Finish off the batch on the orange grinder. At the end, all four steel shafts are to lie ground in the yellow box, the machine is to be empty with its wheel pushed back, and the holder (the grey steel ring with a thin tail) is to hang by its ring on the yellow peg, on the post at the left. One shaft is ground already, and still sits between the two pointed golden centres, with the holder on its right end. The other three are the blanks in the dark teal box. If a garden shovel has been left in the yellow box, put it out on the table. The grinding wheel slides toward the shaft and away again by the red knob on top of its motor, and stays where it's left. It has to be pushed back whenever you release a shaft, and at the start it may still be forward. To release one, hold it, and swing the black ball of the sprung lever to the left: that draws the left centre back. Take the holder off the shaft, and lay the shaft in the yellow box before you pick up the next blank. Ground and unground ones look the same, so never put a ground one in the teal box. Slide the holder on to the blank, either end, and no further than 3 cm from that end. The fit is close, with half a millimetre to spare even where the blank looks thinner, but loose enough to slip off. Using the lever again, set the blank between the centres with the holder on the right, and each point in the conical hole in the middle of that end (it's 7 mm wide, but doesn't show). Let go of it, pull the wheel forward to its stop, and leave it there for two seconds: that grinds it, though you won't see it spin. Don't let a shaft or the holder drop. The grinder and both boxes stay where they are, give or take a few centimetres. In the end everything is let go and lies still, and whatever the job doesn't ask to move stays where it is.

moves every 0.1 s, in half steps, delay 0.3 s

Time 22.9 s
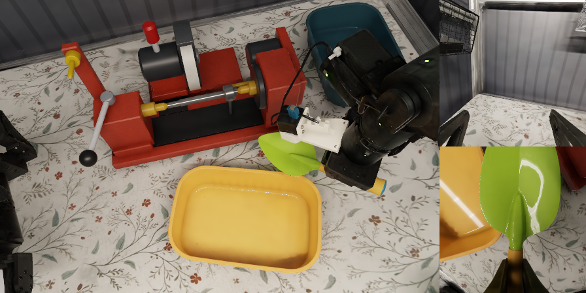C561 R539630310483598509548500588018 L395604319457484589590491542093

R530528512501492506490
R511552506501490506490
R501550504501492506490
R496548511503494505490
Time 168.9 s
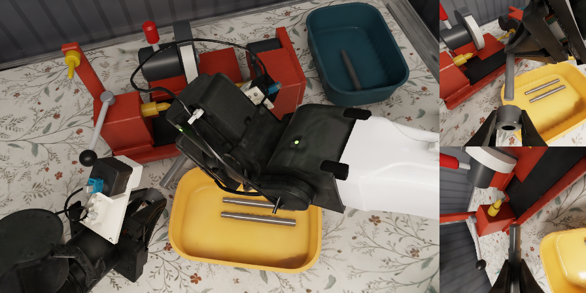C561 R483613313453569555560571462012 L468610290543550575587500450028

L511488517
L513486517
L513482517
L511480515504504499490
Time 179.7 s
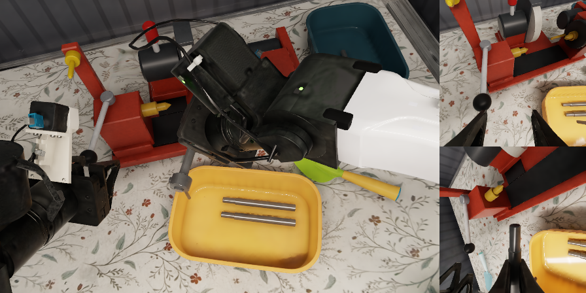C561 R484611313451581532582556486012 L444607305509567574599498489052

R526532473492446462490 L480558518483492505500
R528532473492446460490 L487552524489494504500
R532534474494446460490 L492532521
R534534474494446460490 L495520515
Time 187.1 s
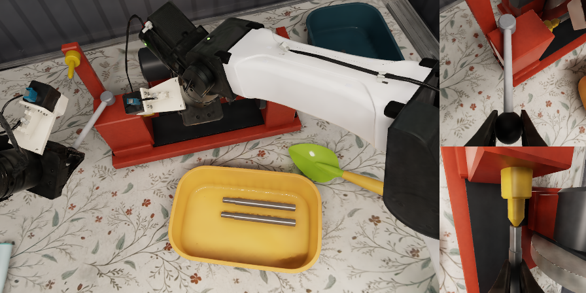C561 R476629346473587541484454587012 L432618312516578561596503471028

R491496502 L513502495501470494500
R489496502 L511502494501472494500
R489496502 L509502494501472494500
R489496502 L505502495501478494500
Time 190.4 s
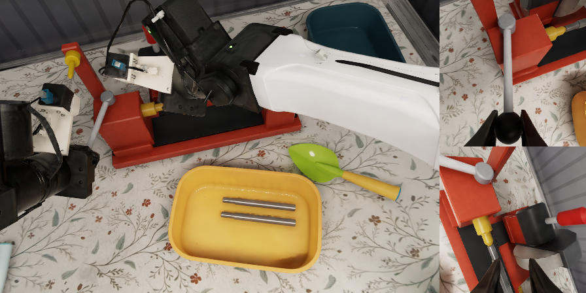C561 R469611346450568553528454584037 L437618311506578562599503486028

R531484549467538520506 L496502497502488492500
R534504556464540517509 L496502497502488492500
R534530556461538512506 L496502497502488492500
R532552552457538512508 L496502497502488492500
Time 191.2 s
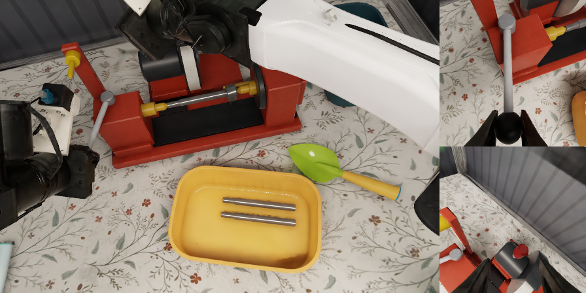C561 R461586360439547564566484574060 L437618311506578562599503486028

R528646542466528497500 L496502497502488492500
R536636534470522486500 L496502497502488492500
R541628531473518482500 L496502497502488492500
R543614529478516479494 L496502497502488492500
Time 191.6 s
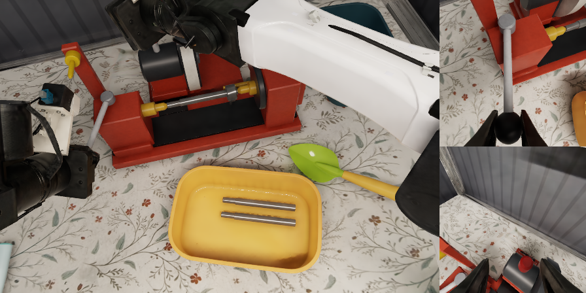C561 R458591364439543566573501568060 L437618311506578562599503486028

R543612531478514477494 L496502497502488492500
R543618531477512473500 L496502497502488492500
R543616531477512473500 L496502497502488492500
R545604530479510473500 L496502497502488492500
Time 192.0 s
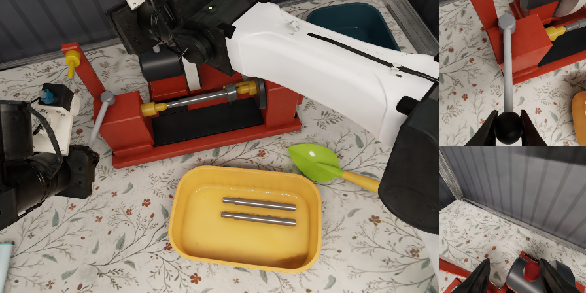C561 R456594366439542567575504566055 L437618311506578562599503486028

R548592526480510476500 L496502497502488492500
R549590528480510476500 L496502497502488492500
R547592528480510476500 L496502497502488492500
R545596528481510474500 L496502497501488494500
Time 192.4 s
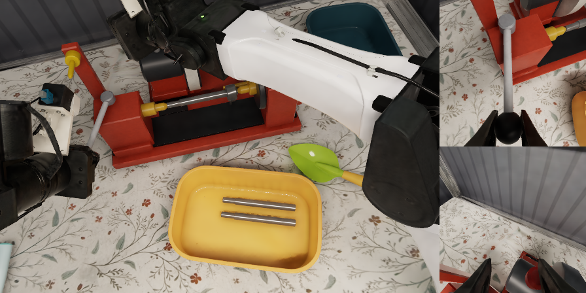C561 R455599368439544566575504566055 L437618311506578562599503486028

R549596522479510473500 L496502497502488492500
R551594519479510473500 L496502497502488492500
R554590517479510473500 L496502497502490492500
R554588517479510473500 L496502497501490494500
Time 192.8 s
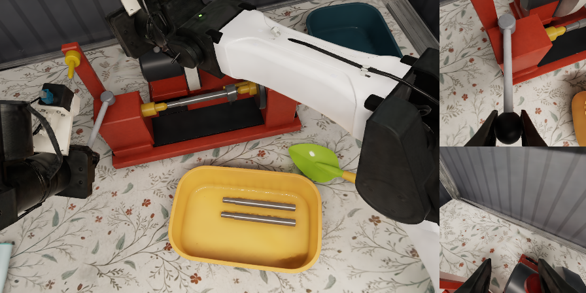C561 R454599369439543567575504566055 L437618311506578562599503487028

R554588517479510473500 L496502497501490494500
R551584512479508473500 L496502497501490494500
R540574502482506476500 L496502497501490494500
R525554489486502481500 L496502497501490494500
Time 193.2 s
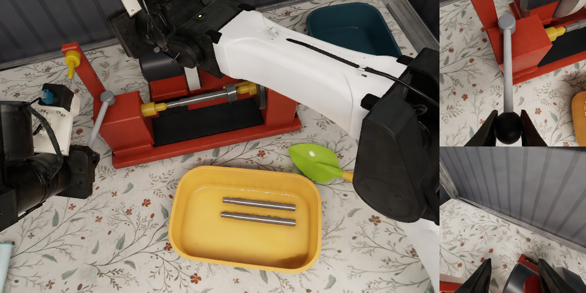C561 R455601371441544567576504564055 L437618311506578563599503487028

R512538482489500485500 L496502497501490494500
R508530483490498490500 L496502497501490494500
R507522487493498493500 L496502497501490494500
R504514493 L496502497501490494500
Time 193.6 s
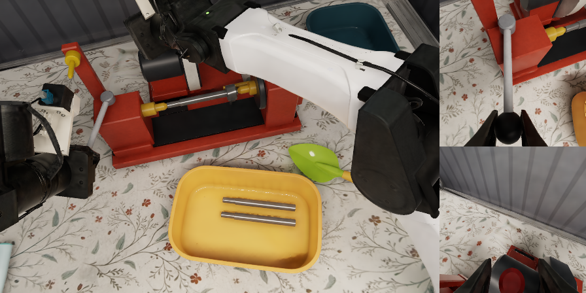C561 R461608373447552567579502561055 L437618311506578563599503487028

R501508494 L496502497501490494500
R501502496 L496502497501490494500
L496502497501490494500
L495502497501490494500
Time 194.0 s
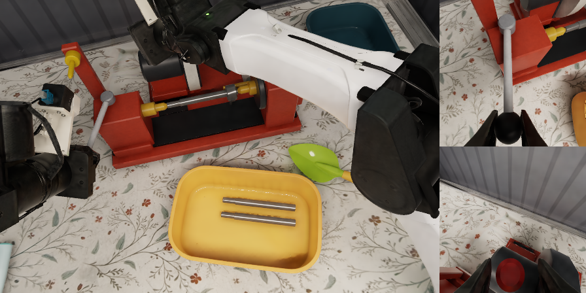C561 R461610372448555566579501561055 L437618311505578563599503487028

L496502497501492494500
R501502496 L496502497501492494500
R501502496 L496502497501492494500
R501500496 L496502497501490494500
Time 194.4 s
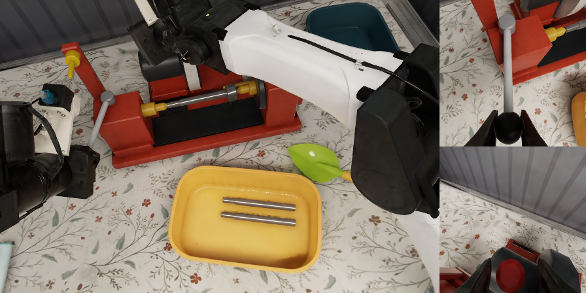C561 R461610373448554566579501562055 L437618311505578563599503487028

R503500496 L496502497501490494500
R503500496 L496502497501492494500
R503502496 L495502497501492494500
R503502496498500500488 L495502497501492494500
R503502496498500500488 L495502497501492494500
R500500498498500500494 L496502497499490494500
L496502497499490494500
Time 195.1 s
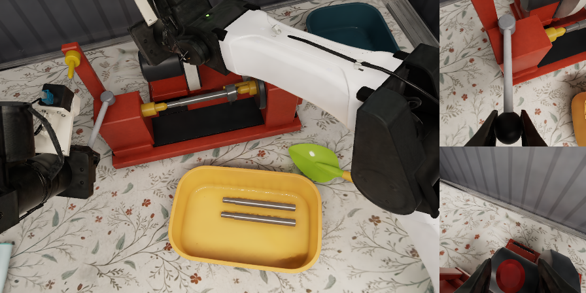C561 R461611372448555566579500562046 L437618311505577563599503487028

L495502497499492494500
L495502497501492494500
R500496500500500500480 L496502497501492494500
R500496500500500500480 L496502497499492494500
R497492504502500502489 L495502497499490494500
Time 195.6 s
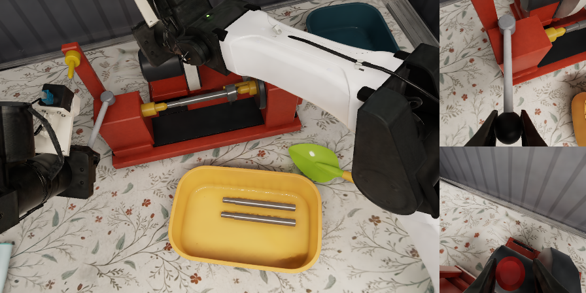C561 R461611372448555565579500562043 L437618311505577563599503487028

R496486507505502505500 L495502497499490494500
R496484507505502503500 L495502497499492494500
R496486507505502503500 L496502497499492494500
R496486507505502503493 L495502497499492494500
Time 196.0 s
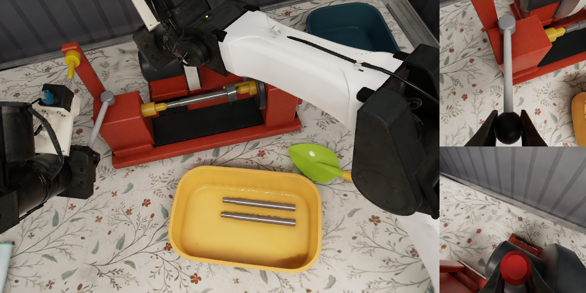C561 R461612371448558563578501563024 L437618311505577563599503487028

R498486508505502503493 L495502497499492494500
R500486498505502503494 L496502497499492494500
R502486490505502503504 L496502497499492494500
R504486480505502503500 L495502497499490494500
R508486473 L495502497499490494500
R508488469 L496502497499492494500
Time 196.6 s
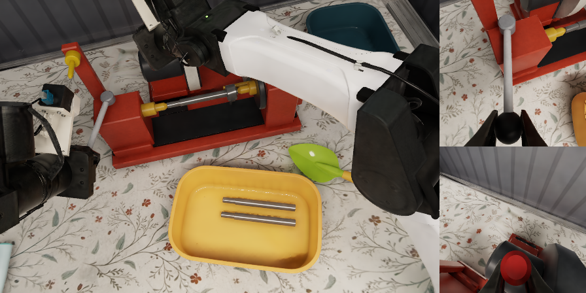C561 R461612371448557563578502563024 L437618311505577563599503487028

R509488467 L496502497499492494500
R508486469 L495502497499492494500
R508488469 L495502497499492494500
R508486471 L496502497499492494500
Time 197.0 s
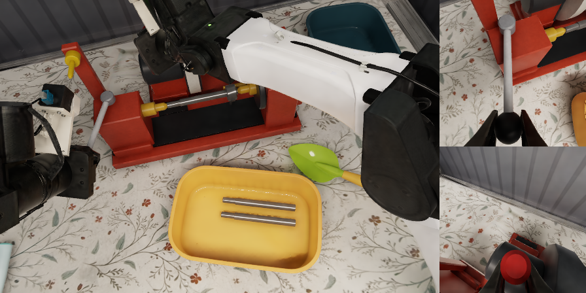C561 R462612368447556564578502562024 L437618311505577563599503487028

R508486471 L496502497499492494500
R508486473 L495502497499490494500
R507486477 L495502497499490494500
R506486481 L495502497499492494500
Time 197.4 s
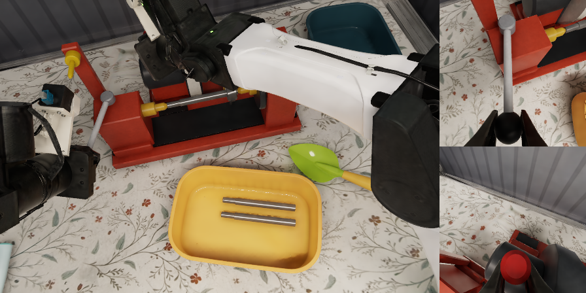C561 R462612365447556564578502562024 L437618311505577563599503487028

R505486485 L496502497499492494500
R505486485 L495502497499492494500
R505486485 L496502497499492494500
R505486485 L496502497499492494500
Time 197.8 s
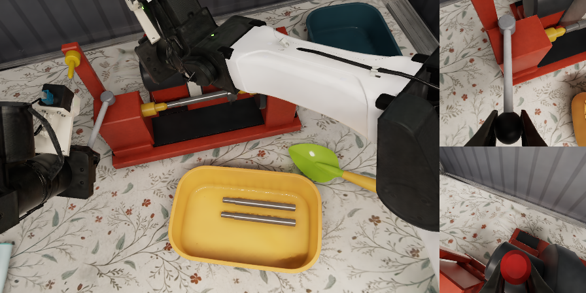C561 R462612364447556564578502562024 L437618311505577563599503487028

R505486487 L495502497499490494500
R504486493 L496502497499492494500
R505486497 L495502497499492494500
R502486498 L495502497499492494500
R502488500 L495502497499492494500
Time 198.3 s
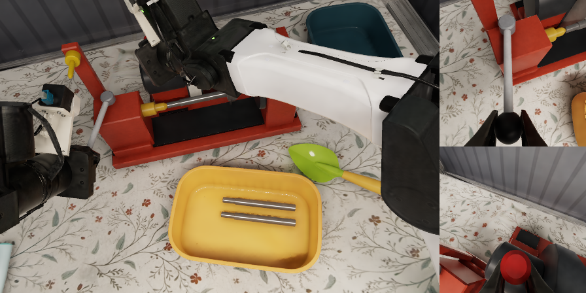C561 R463612363448556564578502562024 L437618311505577563599503487028

R502488500 L496502497499490494500
R502488500 L496502497499492494500
R502488500 L495502497499492494500
R502488500 L495502497499492494500
R502488500 L496502497499492494500
R502488500 L496502497499492494500
R502488500 L496502497499490494500
R502488498 L495502497499490494500
R503488496 L495502497499492494500
R504488493 L495502497499492494500
R504488491 L496502497499492494500
R504488491 L496502497499492494500
R504488491 L495502497499490494500
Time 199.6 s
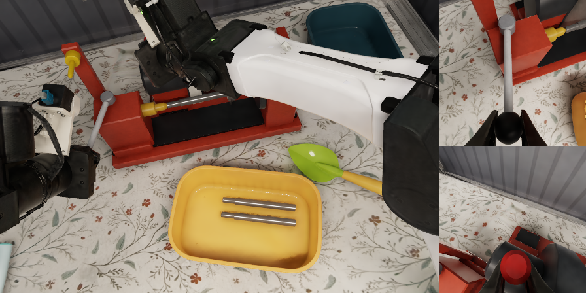C561 R463612362448556565579502562024 L437618311505577563599503487028

R504488491 L495502497499492494500
R504488491 L495502497499492494500
R504488491 L496502497501492494500
R504488491 L496502497499492494500
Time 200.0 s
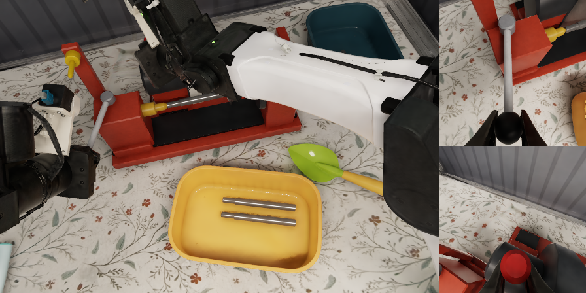C561 R463612362448555566579502561024 L437618311505577563599503487028

R504488491 L495502497499490494500
R504488491 L495502497499490494500
R504488491 L495502497499492494500
R504488491 L495502497499492494500
R504488491 L496502497499492494500
R504488491 L496502497499492494500
R504488491 L495502497499490494500
R504488491 L495502497499492494500
R504488491 L495502497499492494500
R504488491 L496502497499492494500
R504488491 L496502497499492494500
R504488491 L495502497499490494500
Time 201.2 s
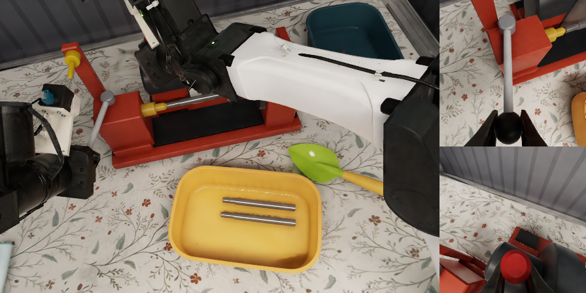C561 R463612362448555566579502561024 L437618311505577563599503487028

R504488491 L496502497499492494500
R504488491 L495502497499492494500
R504488491 L496502497499492494500
R504488491 L496502497499492494500
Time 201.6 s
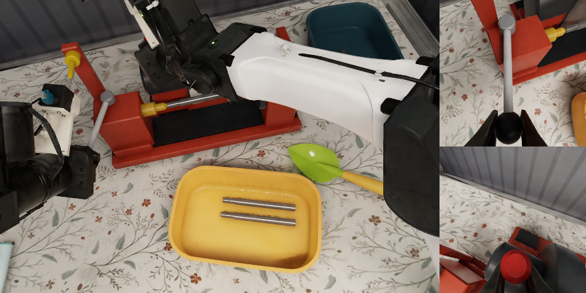C561 R463612362448555566579502561024 L437618311505577563599503487028

R504488491 L496502497499492494500
R504488491 L495502497499492494500
R504488491 L496502497499492494500
R504488491 L496502497499490494500
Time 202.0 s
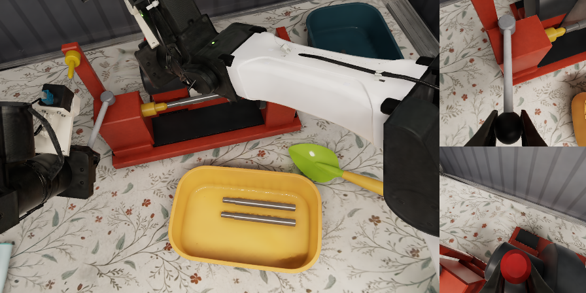C561 R463612362448555566579502561024 L437618311505577563599503487028

R504488491 L495502497499490494500
R504488491 L495502497499492494500
R504488491 L495502497499492494500
R504488491 L496502497499492494500
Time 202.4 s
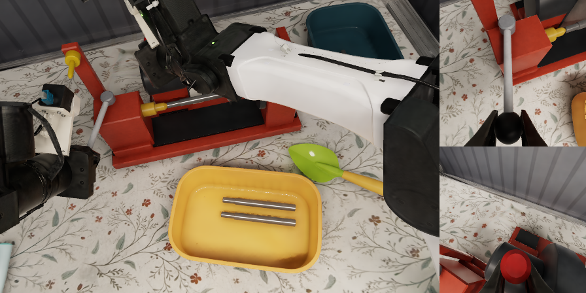C561 R463612362448555566579502561024 L437618311505577563599503487028

R504488491 L496502497499492494500
R504488491 L495502497499490494500
R504488491 L495502497499492494500
R503490496 L495502497499492494500
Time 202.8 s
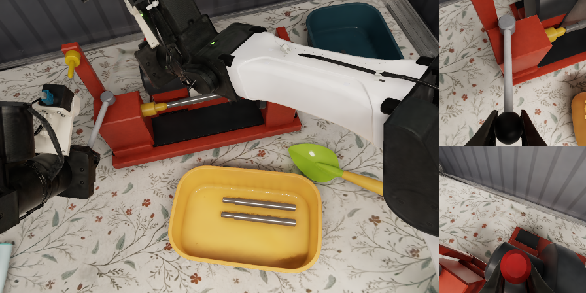C561 R463612362448555566579502561024 L437618311505577563599503487028

R502490500 L496502497499492494500
R500490512 L496502497499492494500
R497492524 L495502497499490494500
R493492535 L495502497499490494500
R491494543 L495502497499492494500
R488494547 L496502497499492494500
R484494550507496504500 L496502497499492494500
R483496556509494506500 L496502497499492494500
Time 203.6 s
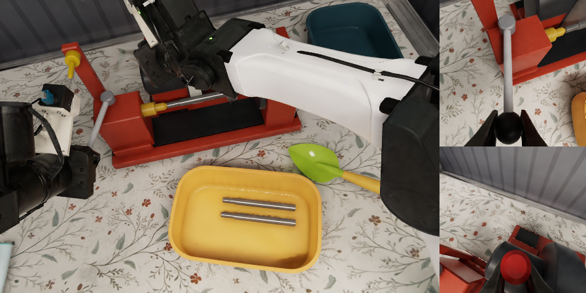C561 R463612362450558564580502560024 L437618311505577563599503487028

R481496562511494508500 L495502497499492494500
R479496563513494509500 L496502497499492494500
R479498565513494509500 L496502497499492494500
R479498563514494509500 L496502497499492494500
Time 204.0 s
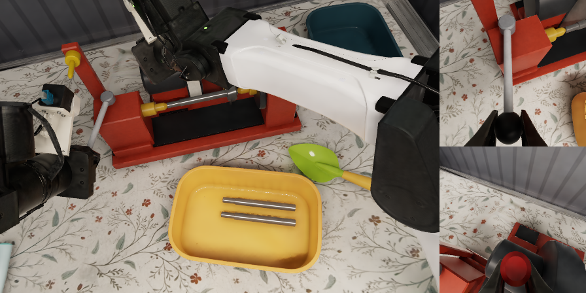C561 R463612363452561563580502560024 L437618311505577563599503487028

R480498559514494509500 L496502497499492494500
R481498553514494509500 L496502497499492494500
R481498551514494509500 L496502497499492494500
R481498551514494509500 L495502497499492494500
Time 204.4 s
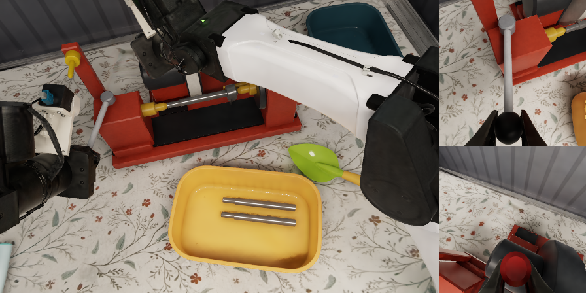C561 R462612365452562563580502560024 L437618311505577563599503487028

R481498551514494509500 L496502497499492494500
R482498549514494509500 L496502497499492494500
R483498545514494509500 L496502497499492494500
R485498534513494509500 L496502497501492494500
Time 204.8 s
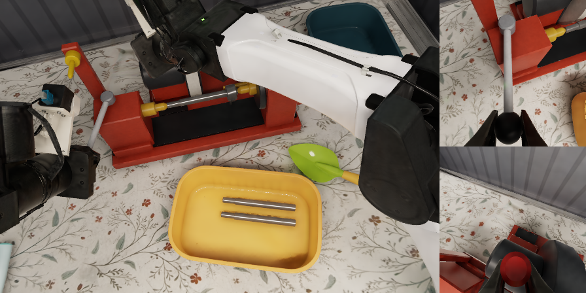C561 R462612366452562563580502560024 L437618311505577563599503487028

R487498524511496508500 L496502497499492494500
R489498514507498506500 L495502497499492494500
R490498508505500503500 L495502497499492494500
R490498508505500503500 L496502497499492494500
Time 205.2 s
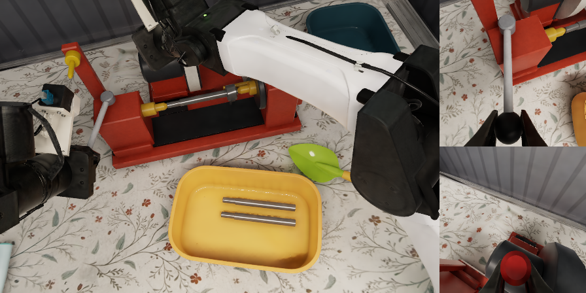C561 R461612371449558563578502562024 L437618311505577563599503487028

R490498508505500503500 L496502497499492494500
R490498508505500503500 L496502497499492494500
R490498508505500505500 L496502497499492494500
R490498508505500505500 L496502497499492494500
R490498508505500503500 L496502497499492494500
R490498508505500503500 L496502497499492494500
R490498508505500505500 L496502497499492494500
R490498508505500505500 L496502497499492494500
R490498508505500503514 L496502497499492494500
R490498508505500503500 L496502497499492494500
R493502505501502504496 L495502497499492494500
R500520490492502500487 L495502497499492494500
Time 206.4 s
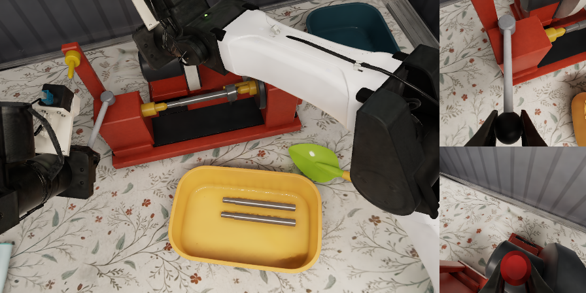C561 R460611372448555565578500563032 L437618311505577563599503487028

R504528482488502498492 L496502497499492494500
R509528487489504496500 L496502497499492494500
R509528487489502496500 L496502497499492494500
R508526489489502496500 L496502497499492494500
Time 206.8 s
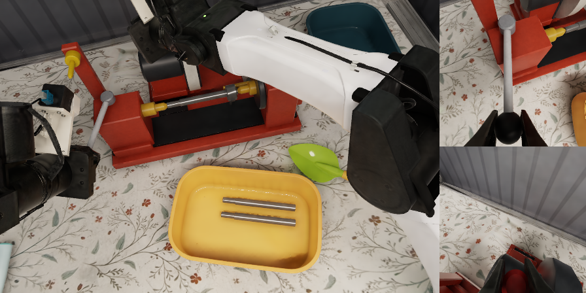C561 R459608374446551567577500563024 L437618311505577563599503487028

R508526489491502494516 L496502497499492494500
R509524487491500494516 L496502497499492494500
R509510486496494489518 L496502497499492494500
R509494484501488486511 L496502497499492494500
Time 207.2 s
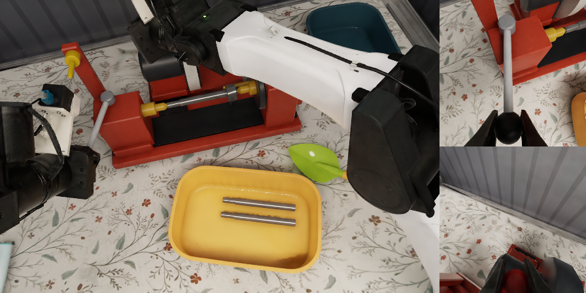C561 R460611373447553566578501562035 L437618311505577563599503487028

R521484476503480474506 L496502497499492494500
R533476468505472464500 L495502497499492494500
R541464461506466458500 L496502497499492494500
R541452459507462456500 L496502497499492494500
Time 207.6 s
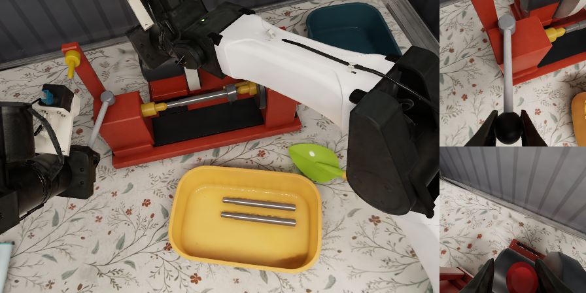C561 R460612371447556563575496566049 L437618311505577563599503487028

R544446456511460457500 L496502497499492494500
R543442450512458460500 L496502497499492494500
R544444435514456462500 L496502497499492494500
R542450425516456462500 L496502497499492494500
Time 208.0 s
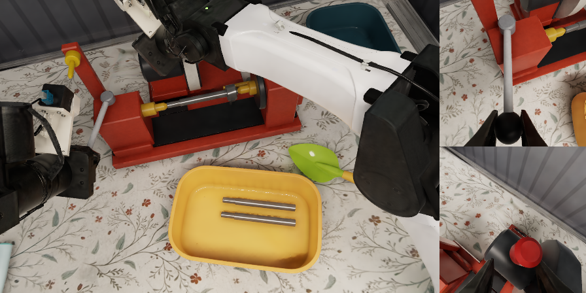C561 R464612366451567556564483575049 L437618311505577563599503487028

R541456419517454465500 L495502497499492494500
R537460418517454465500 L495502497499492494500
R529462418517452467500 L496502497499492494500
R523464419519452467500 L496502497499492494500
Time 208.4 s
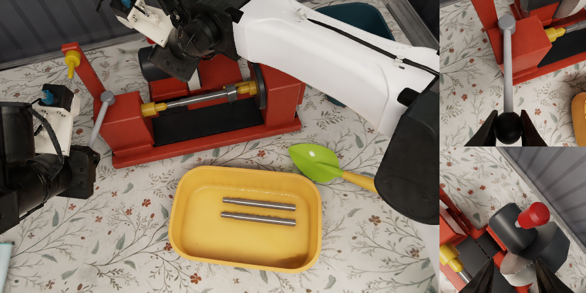C561 R473612357458576549544470584049 L437618311505577563599503487028

R516484434517452467500 L496502497499492494500
R512500451517452465500 L496502497499492494500
R501522474517454467492 L496502497499492494500
R497536483517456467492 L496502497499492494500
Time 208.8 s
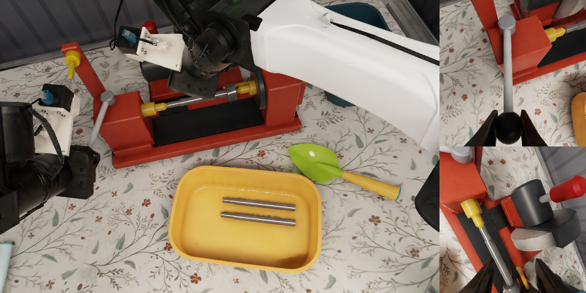C561 R478613346464582544520461590049 L437618311505577563599503487028

R492522490513466478495 L496502497499492494500
R484526499511472484495 L496502497499492494500
R480532506508478489495 L496502497499492494500
R480536508506480491500 L495502497499492494500
